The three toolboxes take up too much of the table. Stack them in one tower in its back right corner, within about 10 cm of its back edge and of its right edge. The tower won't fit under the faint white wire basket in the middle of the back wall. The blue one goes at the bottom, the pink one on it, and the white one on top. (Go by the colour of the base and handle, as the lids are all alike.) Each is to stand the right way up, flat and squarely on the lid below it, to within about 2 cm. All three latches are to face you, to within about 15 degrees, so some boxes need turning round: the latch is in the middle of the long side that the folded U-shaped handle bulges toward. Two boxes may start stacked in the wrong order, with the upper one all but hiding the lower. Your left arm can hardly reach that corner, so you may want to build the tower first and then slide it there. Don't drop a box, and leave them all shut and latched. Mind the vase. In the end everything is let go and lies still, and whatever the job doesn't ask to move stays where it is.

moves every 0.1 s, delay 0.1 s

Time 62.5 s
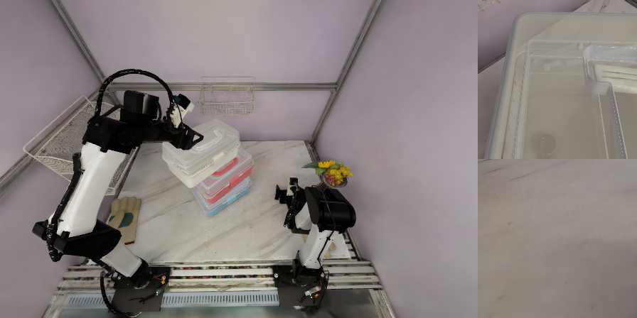C550 R563691368502532595600501498091 L462594366553557563577500436071

L518462498511504491490
L518463497511504491490
L518463497511504490490
L518464497510504490490
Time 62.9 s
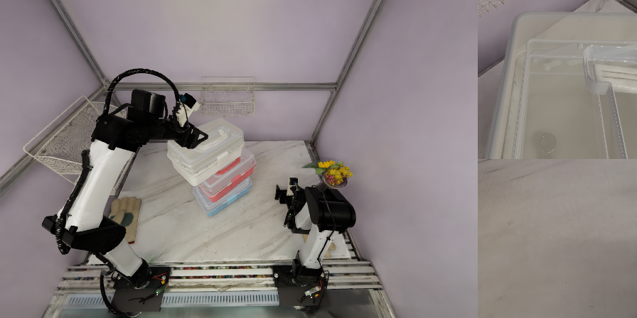C550 R563691368502532595600501498091 L465594367554557562575501434071

L516464497510504490490
L517465497510504490490
L516466496510504490490
L515466495509504490490
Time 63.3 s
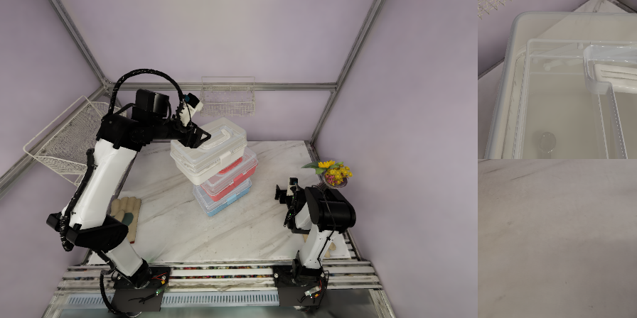C550 R563691368502532595600501498091 L467594368555556562574501433071

L513466496509504491490
L512466496509503491490
L510466495509503491490
L508466494509503491490
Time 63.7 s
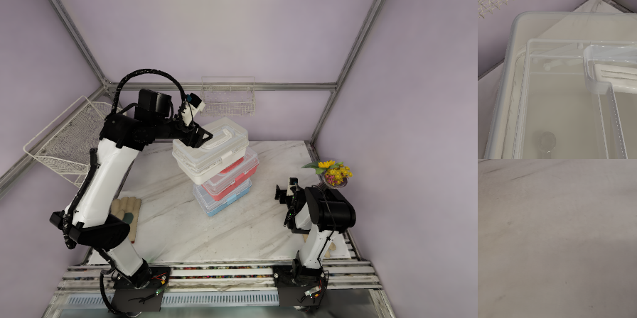C550 R563691368502532595600501498091 L469594368556556561573501432071

L508466493509503491490
L508466494509502491490
L507467494509502491490
L504467496509501491490
L500468498509500492490
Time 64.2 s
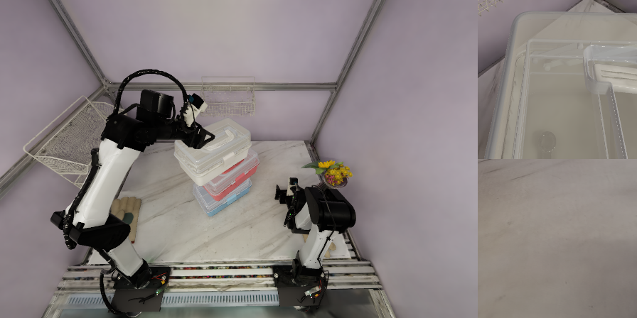C550 R563691368502532595600501498091 L471594367559555560572499430071

L497472499508499494490
L495477498507499496490
L495483497505499498490
L496491498503499499490
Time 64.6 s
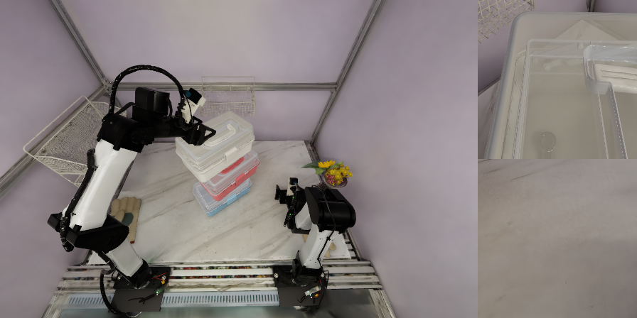C550 R563691368502532595600501498091 L472589367562549562571499430071

L498498500
L500504503
L500507503
L500507504
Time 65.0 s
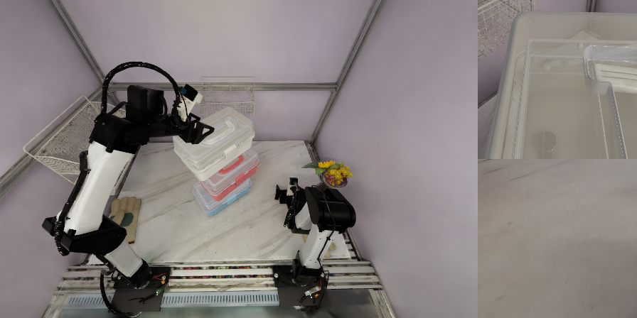C550 R563691368502532595600501498091 L472585366563545564571500430071

L500507504
L500507503
L500507503
L500507503
L500507503
L500507503
R495490502501497501487 L500507503
R489480504501495501487 L500506503
R478462508502490501467 L501506503
R469450511503486501474 L501506502
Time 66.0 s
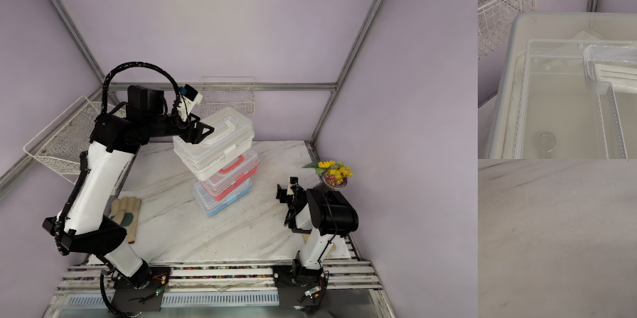C550 R562686368501531595600501499073 L472585366562545564571500430071

R461447512501483501460 L500504501
R459454510498482500473
R458462510495480500467
R457467512494478499481
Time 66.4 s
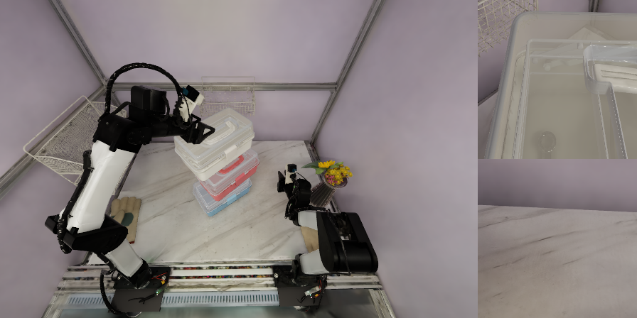C550 R553666373488520597599501512028 L472586367562546564572500430071

R458473515494475499487
R458477517495473500500
R459482518496471500494 L500499498
R459490520496471500500 L499498498
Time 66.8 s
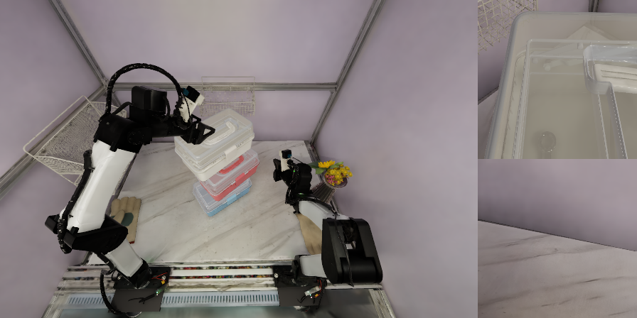C550 R541649381465518592594501535001 L472587367562546564572500430071

R461495519495470500500 L500498498
R462494517496470501500 L500498498
R465492514497470502500 L500498498
R467493511497470502500 L500498498
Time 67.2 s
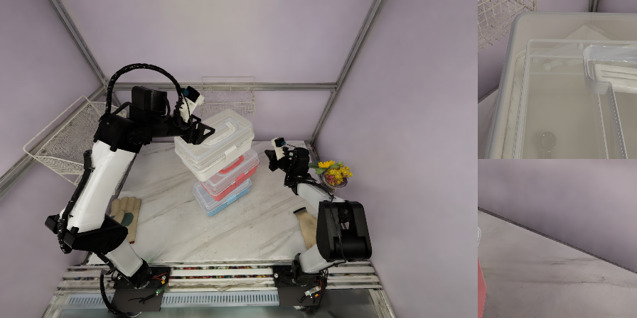C550 R530644389442518580581502558000 L472587367562547563572500430071

R471497505495470503500 L500498499
R473500501493470503500 L499497499
R476503494491470504500 L499497498
R480506490489471505500 L500497498
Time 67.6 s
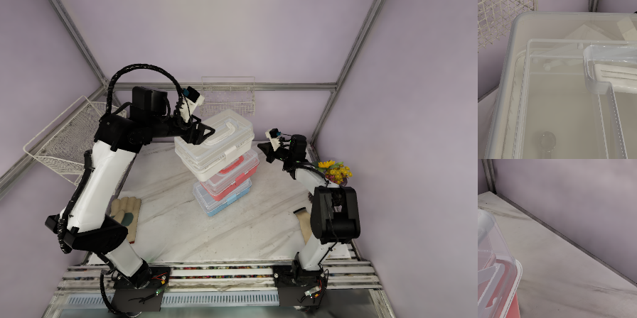C550 R521640393422517561562504578000 L472587367562547563572500430071

R483508487488471505500 L500497498
R486510486487472505500 L499497499
R489510486487475505500 L499497499
R491510485488479505500 L499497499
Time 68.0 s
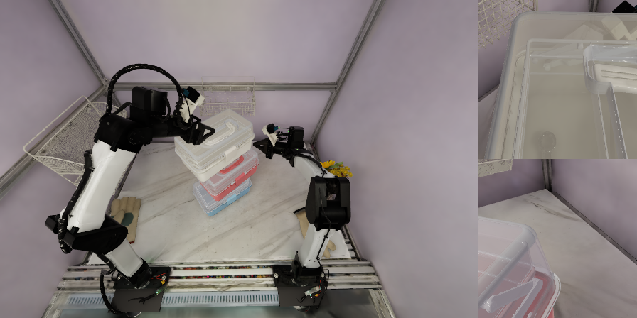C550 R516638393409517538540510591000 L472587367562547563572500430071

R491511481489485504500 L500497499
R489510479491491503500 L500497499
R489509480493494503500 L500497499
R490507483495496502500 L500497499
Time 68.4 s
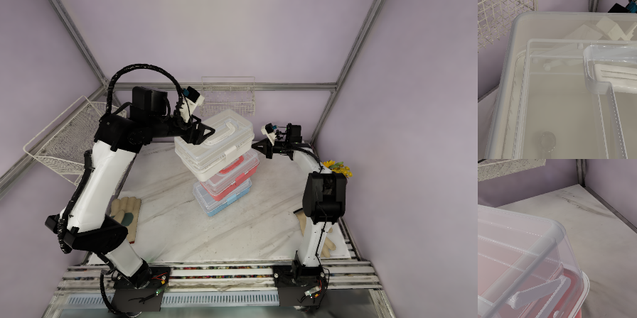C550 R514640390405517526529516594000 L472587367562547563572500430071

R486499484497496502500 L500497499
R484491484499497502500 L500497499
R483488484500497502500 L500497499
R483489485 L500497499
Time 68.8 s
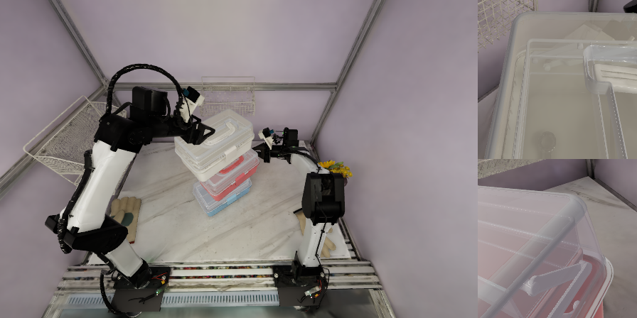C550 R511644387405518524528520594000 L472587367562547563572500430071

R483491487 L499497499
R481493486499498502500 L499497499
R483494486498498502500 L500497499
R485494487498498502500 L500498499
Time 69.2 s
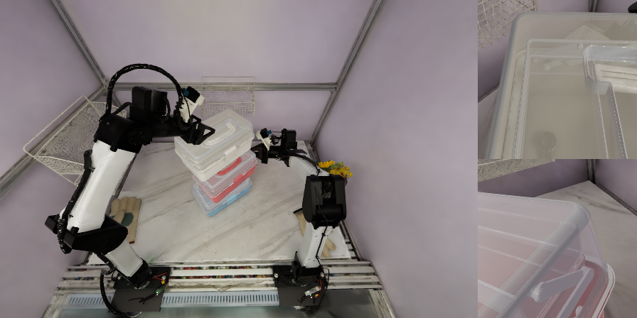C550 R508643385405517525528518594000 L472587367562547563572500430071

R489494490498498501500
R491495491498497501500
R496495494498497501500
R499495496498497501500
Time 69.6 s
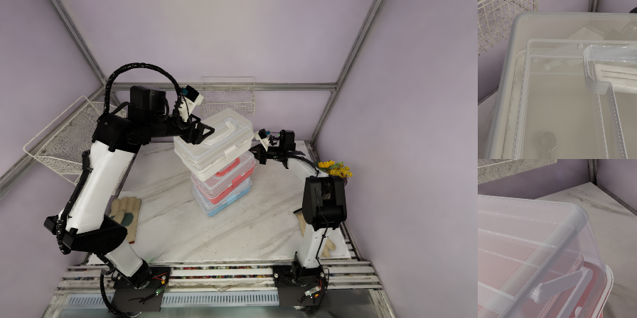C550 R507642385405517525528518594000 L472586366562546564572500430071

R499495496498497501500
R502495497498497501500
R504496499498497501500
R506497500498497501500
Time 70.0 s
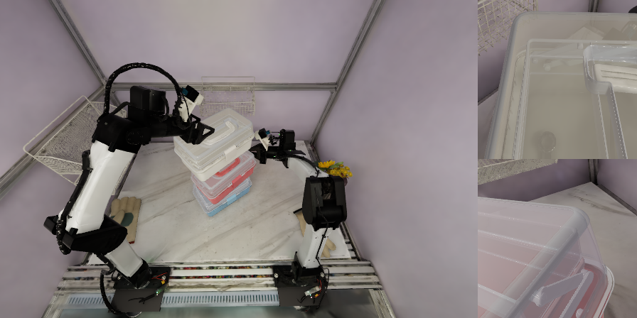C550 R507642385405517525528519594000 L472586366562546564572500430071

R506499500498497501500
R508502501497497501500
R506505500496498501500
R503507500496498502500
